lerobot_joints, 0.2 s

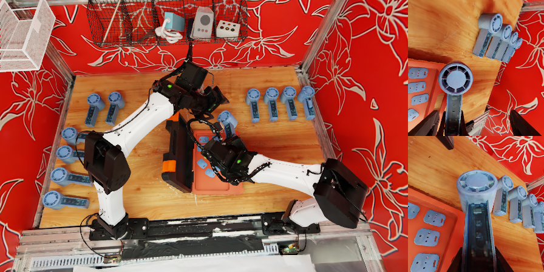R joints 57 85 47 -20 50 14, 286 -108 121, 83 -16 -54, 18 -83 52, 30. L joints -38 112 104 -44 21 -68, 367 -58 204, 23 -65 -73, 30 -67 68, 80. Camera -103 5 888, 47 -1 -88, -3 -100 0
{"right_j1.pos": 56.8, "right_j2.pos": 85.3, "right_j3.pos": 47.2, "right_j4.pos": -20.4, "right_j5.pos": 50.4, "right_j6.pos": 13.6, "right_grip.pos": 31, "left_j1.pos": -37.7, "left_j2.pos": 112.2, "left_j3.pos": 103.8, "left_j4.pos": -43.8, "left_j5.pos": 21.5, "left_j6.pos": -67.7, "left_grip.pos": 84}

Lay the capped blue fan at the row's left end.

{"right_j1.pos": 53.5, "right_j2.pos": 84.4, "right_j3.pos": 46.4, "right_j4.pos": -14.5, "right_j5.pos": 47.9, "right_j6.pos": 13.2, "right_grip.pos": 0, "left_j1.pos": -35.1, "left_j2.pos": 110.8, "left_j3.pos": 104.7, "left_j4.pos": -36.1, "left_j5.pos": 21.6, "left_j6.pos": -56.5, "left_grip.pos": 84}
